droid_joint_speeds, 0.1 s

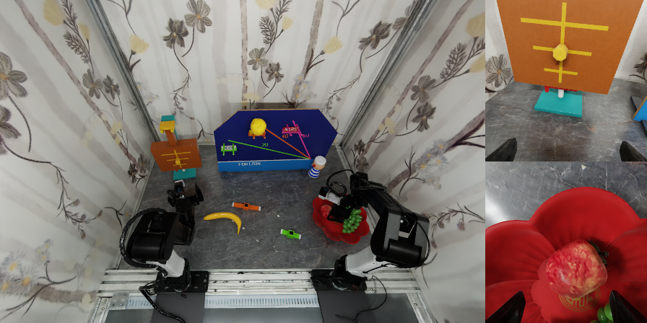R joints -18 89 56 -54 -13 -70, 263 -346 66, 9 21 -97, 80 -60 -5, 78. L joints -3 92 11 71 -18 -7, 360 332 117, 96 24 -17, 25 -97 7, 95. Camera -119 86 912, 63 -2 -78, -1 -100 1

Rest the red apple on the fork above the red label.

[0.04, 0.10, -0.15, 0.29, -0.03, 0.04, 0.18, 0.00, 0.00, 0.00, 0.00, 0.00, 0.00, 0.00]
